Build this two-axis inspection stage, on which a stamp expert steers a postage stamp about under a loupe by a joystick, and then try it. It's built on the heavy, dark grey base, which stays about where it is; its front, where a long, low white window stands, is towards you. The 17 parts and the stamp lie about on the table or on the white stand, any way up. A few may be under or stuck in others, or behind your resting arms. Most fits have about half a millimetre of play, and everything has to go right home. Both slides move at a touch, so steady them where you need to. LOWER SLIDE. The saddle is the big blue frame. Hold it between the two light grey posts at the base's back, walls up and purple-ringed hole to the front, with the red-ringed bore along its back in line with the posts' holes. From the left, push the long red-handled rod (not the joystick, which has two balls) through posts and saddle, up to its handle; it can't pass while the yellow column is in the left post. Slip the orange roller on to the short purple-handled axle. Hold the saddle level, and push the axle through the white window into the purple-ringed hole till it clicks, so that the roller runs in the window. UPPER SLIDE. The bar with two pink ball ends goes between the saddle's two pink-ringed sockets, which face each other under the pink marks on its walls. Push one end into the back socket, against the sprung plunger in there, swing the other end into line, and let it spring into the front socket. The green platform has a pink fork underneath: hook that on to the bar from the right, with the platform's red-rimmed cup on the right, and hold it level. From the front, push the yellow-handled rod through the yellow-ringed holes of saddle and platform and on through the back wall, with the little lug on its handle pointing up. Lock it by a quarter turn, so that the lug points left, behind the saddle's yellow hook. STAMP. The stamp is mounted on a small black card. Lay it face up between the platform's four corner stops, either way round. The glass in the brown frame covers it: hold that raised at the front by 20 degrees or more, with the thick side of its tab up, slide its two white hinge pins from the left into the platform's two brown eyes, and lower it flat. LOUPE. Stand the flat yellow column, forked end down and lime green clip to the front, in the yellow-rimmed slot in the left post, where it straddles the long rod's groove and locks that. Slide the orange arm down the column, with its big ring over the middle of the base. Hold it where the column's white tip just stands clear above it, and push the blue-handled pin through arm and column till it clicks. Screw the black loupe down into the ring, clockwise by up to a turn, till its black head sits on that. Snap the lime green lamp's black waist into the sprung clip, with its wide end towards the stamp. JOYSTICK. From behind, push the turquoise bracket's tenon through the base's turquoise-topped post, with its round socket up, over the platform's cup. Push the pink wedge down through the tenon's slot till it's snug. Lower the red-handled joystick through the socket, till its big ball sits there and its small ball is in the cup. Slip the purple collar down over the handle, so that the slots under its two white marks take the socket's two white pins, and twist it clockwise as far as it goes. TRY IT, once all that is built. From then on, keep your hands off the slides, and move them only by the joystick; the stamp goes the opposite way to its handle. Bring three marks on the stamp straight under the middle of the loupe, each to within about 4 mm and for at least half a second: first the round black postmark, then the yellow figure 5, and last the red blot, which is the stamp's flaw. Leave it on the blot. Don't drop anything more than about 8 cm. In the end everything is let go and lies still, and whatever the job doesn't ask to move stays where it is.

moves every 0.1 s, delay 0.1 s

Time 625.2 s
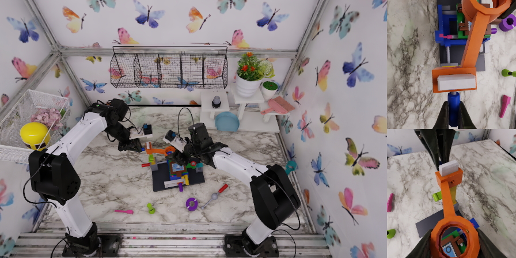C550 R477675361420554526531500595050 L445676365543590499515492401013

L472498492500498509490
L472498492500498510490
L472498492500498510490
L472498492500498510490
L474498493499498509490
L476498494498497508490
L476498493498497508490
L476498493498497508490
L476498494498497508490
L476498494498497508490
L476498494498497508490
L476498494498497508490
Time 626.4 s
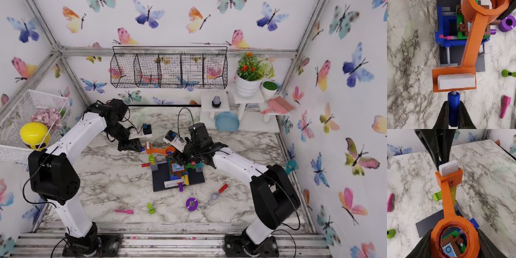C550 R477675361420554526531500595050 L445676365544590499514492401013

L476498493498497508490
L476498493498497508490
R501503500500500499508 L482498495498498507508
R501505500499500498500 L486499495499499505500
R502506499 L488499496499499505500
R502507499498500498500 L490499497499499504500
R503509498497500497500 L493499497499499503500
R503510497497500497500 L495499498500500502500
R503510497497500497500 L498500499
R503510497497500497500 L501500499500500500500
R503510497497500497500 L501500498
R503510498497500497500
R503510497497500497500
R503510497497500497500
R503510497497500497500
R503510497497500497500
R503510497497500497500
R503510497497500497500
R503510497497500497500
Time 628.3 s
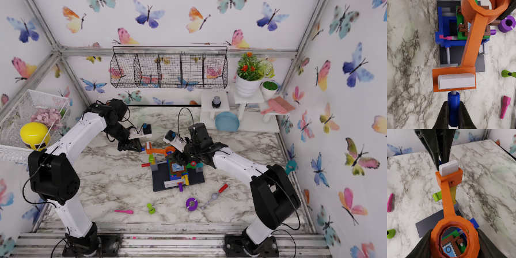C550 R477675361420554526531500595050 L445676365545590500514492401013

R503510497497500497514
R503510497497500497513
R506516495494501495508
R510528489489501491500
R512532486487501489500
